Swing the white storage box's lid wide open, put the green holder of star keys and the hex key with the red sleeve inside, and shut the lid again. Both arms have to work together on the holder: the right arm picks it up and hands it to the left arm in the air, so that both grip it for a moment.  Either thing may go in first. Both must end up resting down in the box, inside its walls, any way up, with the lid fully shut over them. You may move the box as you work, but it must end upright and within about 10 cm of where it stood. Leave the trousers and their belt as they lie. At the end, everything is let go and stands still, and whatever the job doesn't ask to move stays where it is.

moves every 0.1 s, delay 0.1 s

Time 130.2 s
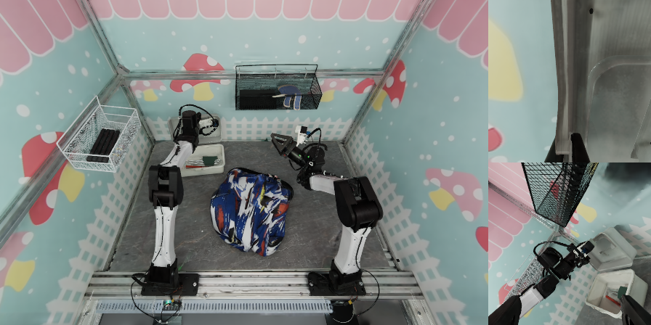C552 R526653401422479559516584552084 L434670453488522597504597478009

L503496479505500501500
L503496475505500501500
L503497470506499502500
L504498467508499502500
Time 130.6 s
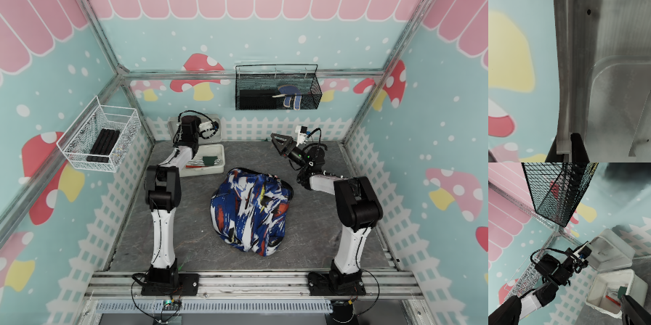C552 R526653401422479559516584552084 L434668447489514598503599486008

L504500464510499502500
L504503463512498502500
L503506462512498502500
L502509462512497502500
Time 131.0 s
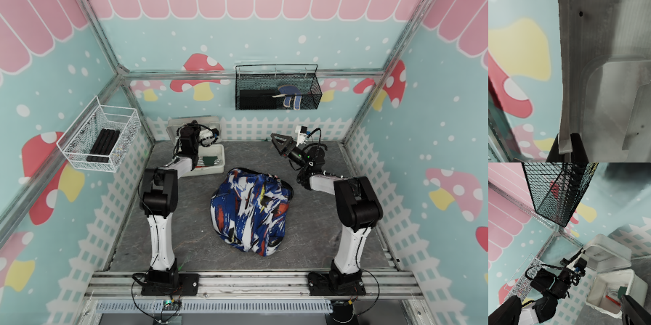C552 R526653401422479559516584552084 L436667437491499600501600501007

L501512462511497502500
L501515463510497501500
L501519464508496501500
L500522465506496501500
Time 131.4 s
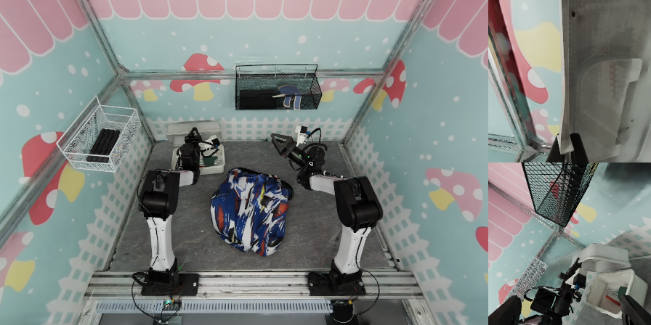C552 R526653401422479559516584552084 L438670426491483598498599517007

L500518465499496500527
L500514464493497499527
L500510465488497498540
L501504465486497496527
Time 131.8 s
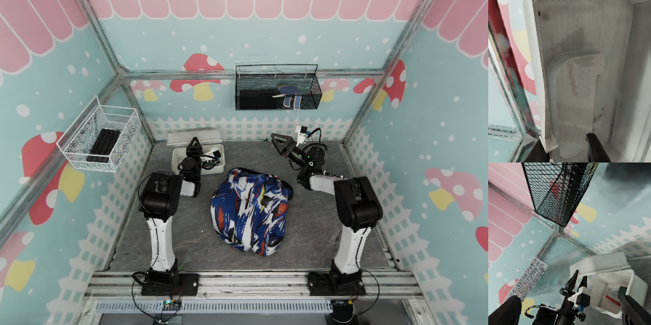C552 R526653401422479559516584552084 L438679414490492599496600508052

L501507471485497495526
L503514475485498495513
L501518481487498495507
L501519483489498495500
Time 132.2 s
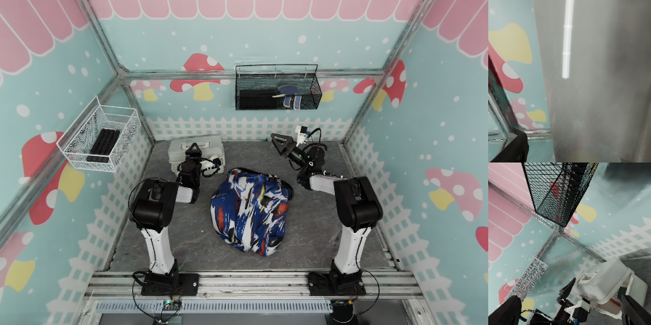C552 R526653401422479559516584552084 L439686407490508599497600491072

L501516486492497495500
L501512488494497495500
L501505490497498495500
L501503491500498496500
